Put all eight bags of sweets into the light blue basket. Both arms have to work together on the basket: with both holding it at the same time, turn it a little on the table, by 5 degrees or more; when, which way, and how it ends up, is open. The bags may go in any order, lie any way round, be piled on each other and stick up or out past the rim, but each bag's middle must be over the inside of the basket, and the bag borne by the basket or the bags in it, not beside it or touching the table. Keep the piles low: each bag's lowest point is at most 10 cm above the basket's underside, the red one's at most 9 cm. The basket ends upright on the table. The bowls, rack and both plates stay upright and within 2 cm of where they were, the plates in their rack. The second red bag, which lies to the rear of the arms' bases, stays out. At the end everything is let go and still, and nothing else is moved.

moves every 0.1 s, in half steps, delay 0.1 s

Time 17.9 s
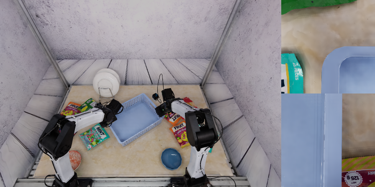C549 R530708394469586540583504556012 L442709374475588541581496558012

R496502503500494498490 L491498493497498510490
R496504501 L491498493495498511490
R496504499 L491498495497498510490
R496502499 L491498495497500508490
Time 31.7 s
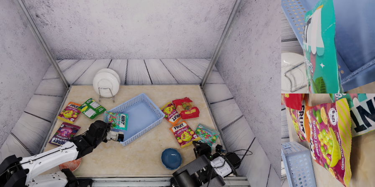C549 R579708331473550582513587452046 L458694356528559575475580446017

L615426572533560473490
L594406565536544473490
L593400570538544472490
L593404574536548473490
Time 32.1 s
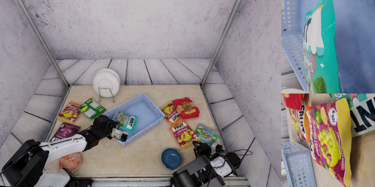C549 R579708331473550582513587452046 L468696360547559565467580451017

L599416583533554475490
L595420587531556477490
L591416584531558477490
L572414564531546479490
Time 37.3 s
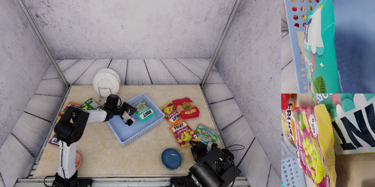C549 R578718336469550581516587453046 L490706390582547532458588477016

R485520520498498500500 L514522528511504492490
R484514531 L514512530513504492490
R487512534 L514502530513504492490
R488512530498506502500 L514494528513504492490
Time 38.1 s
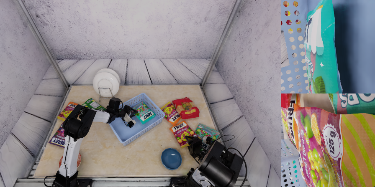C549 R573719345466549580518587455046 L491716393583546532459589479016

R493512511496506501500 L508498517505502495490
R493512511496506501500 L508502515506502497490
R493512509496504501500 L506502513
R494512503496504501500 L506502513
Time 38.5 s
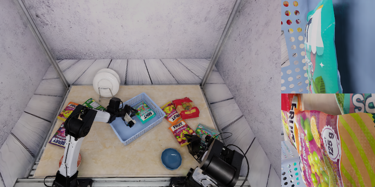C549 R573719348467549581518587455046 L492716394583545533460589480016

R495514497496504501500 L506502511
R497514494494504501500 L503500510
R497512492 L503500510
R495514493 L503500510
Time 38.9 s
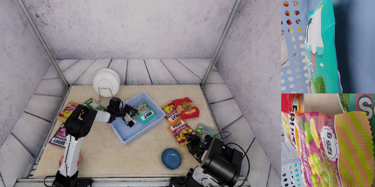C549 R573719349467548581517587455046 L492716395583544533460590481016

R495514493 L503500508
R495512491 L501500504
R495512491
R495512491
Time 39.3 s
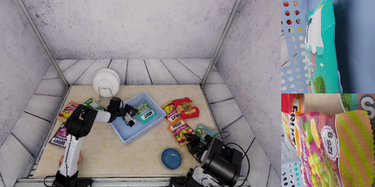C549 R572719349468548581518588455046 L492716395584544533460590482016

R495512491
R495512491494500503500
R495512491494500503500
R495512491494500503460 L500500502500500500531
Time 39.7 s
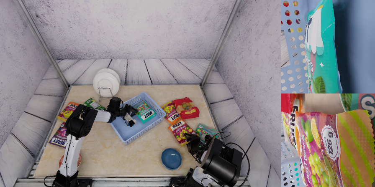C549 R572719349468548582518588455046 L492716395584544533460590482016

R495512491494500503460 L500500502500500500531
R498500498500498502474 L500502500500500500523
R500496502502498502483 L499504496
R500496502500500500484 L499504496
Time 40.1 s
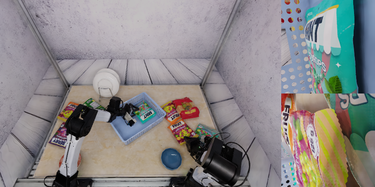C549 R572721347468551580517586452018 L492716396584543533460590483045

R500496502500500500484 L499506496
L499504496
L499506496
L486484488
L471464480
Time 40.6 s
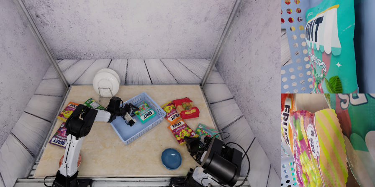C549 R572721347468551580516586452018 L492716396584543533460590483045

L455442468490492497500
L444418462481486495500
L460420471483488494500
R503490495 L464424473477480491500
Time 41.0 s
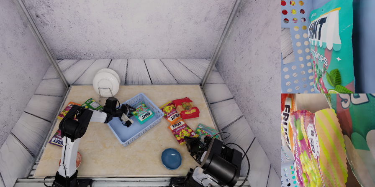C549 R572721347468551580517586452017 L485710392582545535461589476045

R506482487 L465436469468474488500
R509474480 L455450454458468486500
R509472479 L448448459456462486500
R507468481502494500490 L442444464455460484500
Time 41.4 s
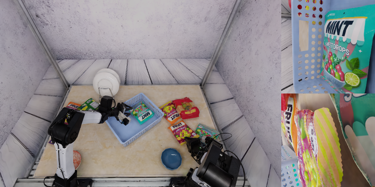C549 R572719345469552580516586451016 L481703388581545537469587462045

R504464483506490499490 L442446464455458484500
R502456488508486499490 L442452460455458482500
R497450490512482498490 L441460456453458482500
R495442497514478498490 L441466454453458482500
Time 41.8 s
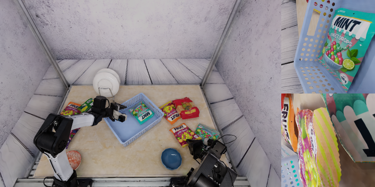C549 R574716340468556577515583446016 L472694382577547544486579440045

R495438497516478498490 L439468454455456480500
R493434497518476497490 L439472454455456480500
R492430497518476497490 L439474452454456478500
R488424498518474499490 L437476454456456478500
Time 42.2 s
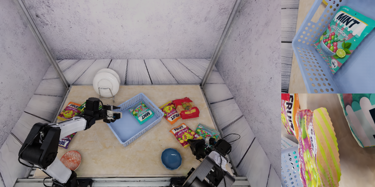C549 R574711338463557573520582446016 L464688377572549549506566425045

R486422498520474499490 L437478453456458476500
R484416498520474499490 L436482451458458476500
R478412499518474501490 L438486450458458474500
R470400502518470501490 L440488448460458473500
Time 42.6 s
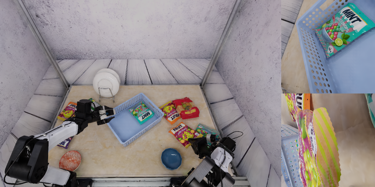C549 R572702337456558568526582448016 L454684371567550555529550419045

R464392505518466501490 L440490448460458473500
R453390509519464503490 L440492450462460473500
R443392512517464504490 L443496452462460473500
R451414511515472506490 L458502460469470478500
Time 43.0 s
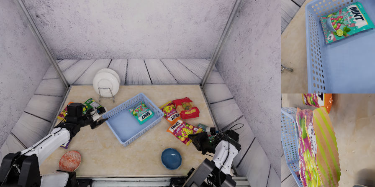C549 R568689338446558561537581455016 L445681366562550560551533420045

R450416517515474508490 L462504459471472478500
R449416523513476506490 L460504457470472476500
R455422527515478506490 L464502459475476479500
R454424533513480506490 L461498455474474475500
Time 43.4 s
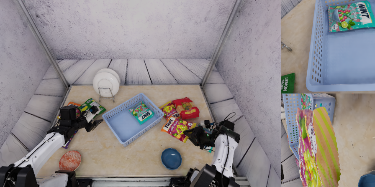C549 R559680339437558552544582462016 L437680362557552564565518426045

R451428535509480509490 L461500451474472471500
R443430540509478507490 L452504446469468466500
R448434544509480507490 L451504442469466464500
R452444547509484505490 L454506444470466462500
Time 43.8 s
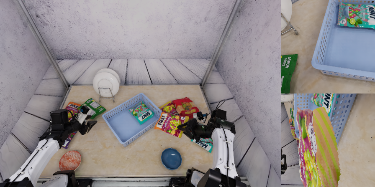C549 R550672342430557542547582467016 L428679357552551568579502438045

R453448551511484505490 L455508442470468462500
R451450555513482504490 L458512443470468460500
R452450557513482504490 L460512445472468458500
R452452561515482504490 L462516445472470458500
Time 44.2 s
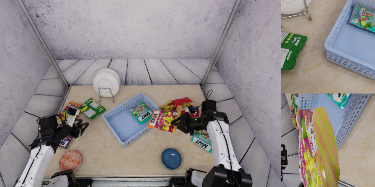C549 R541669347425558532551581471016 L417679352546551573588482457045

R450454562515482504490 L464516445474470457500
R448458562515482504490 L464516447476470457500
R446460562515480504490 L468516446480472456500
R445464565515480506490 L468518448481472454500
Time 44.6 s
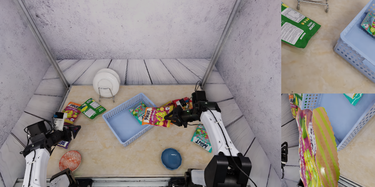C549 R533666353423560522555580476015 L407680346539551577590462479045

R445466565515480506490 L471518450483472454500
R442470563515480506490 L473520453483472454500
R442472563515478506490 L476522457485474454500
R442476563515478508490 L476522459487474453500
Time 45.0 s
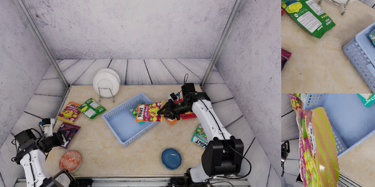C549 R524665361421560513558579482015 L397683340533550580583444501045

R444480561513476508490 L474520461491474455500
R443484557513476508490 L473518466494474456500
R443486555513474508490 L473516467496474458500
R443490553513474508490 L474518471498472460500
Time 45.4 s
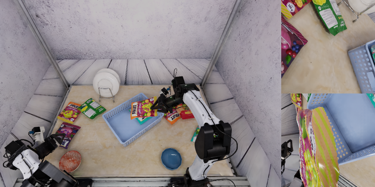C549 R515666369421561504560579489015 L388689334528549582566428520045

R443494553511474508490 L472518474498472460500
R445500552512472510490 L471522478500470460500
R447504550510472511490 L473528480500470456500
R450510546510472511490 L473532484502468455500
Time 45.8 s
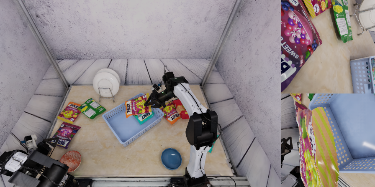C549 R507669377422562495562578497015 L380694330522547585546418533045

R453512541508474511490 L474532488502468457500
R466504527508480511490 L485520494504476469500
R471506522506482513490 L488518498504478473500
R476504518506484513490 L490516499506480475500
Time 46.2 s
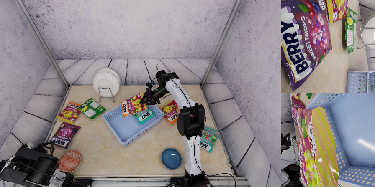C549 R502673382423563488563578503015 L375700328517546587529413540045

R477506522506484513490 L492520499506480473500
R477506520504486514490 L494516499505482475500
R482504513504488514490 L496512501505486479500
R485502508504492514490 L498508502506488483500
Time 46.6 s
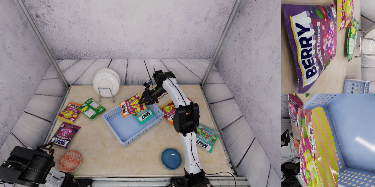C549 R499677385424563483563577508015 L372704327513544589515411542045

R485500508504494514490 L503510504506488483500
R486502512506494515490 L507510503506488483500
R484508512504494516490 L504510501506488483500
R484508512504494514490 L504506501506492485500
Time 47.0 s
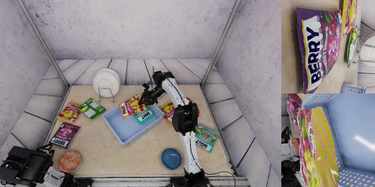C549 R499678384425563481563577509015 L372707327510543590508410543045

R486504512504496514490 L506500501506494487500
R486498512504496516490 L510496503505498491500
R488492512506498515490 L512494502505498493500
R488492512506498515490 L514494502505500493500
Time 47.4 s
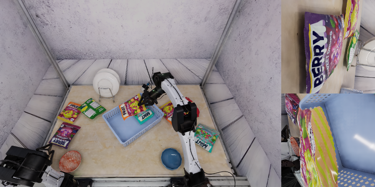C549 R499680384425563480563577509015 L370708327509543590504410542045

R488492512504498516490 L516494502505500493500
R489490510504498514490 L512494502503500493500
R491492507502498512490 L510494501
R495494507501500508490 L506494501
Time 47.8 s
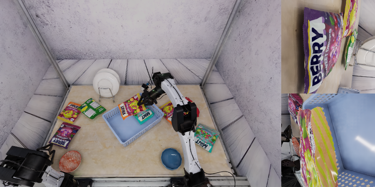C549 R498679385423561480560579511015 L371708327509541591502409541045

R497494507 L506496499
R499494504
R500494502
R502496502
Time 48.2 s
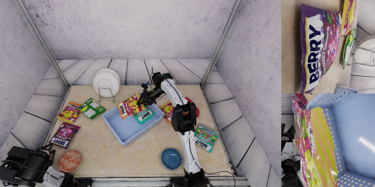C549 R497679385421558480557581511015 L372707327510541591501409541045

hold
hold
hold
hold
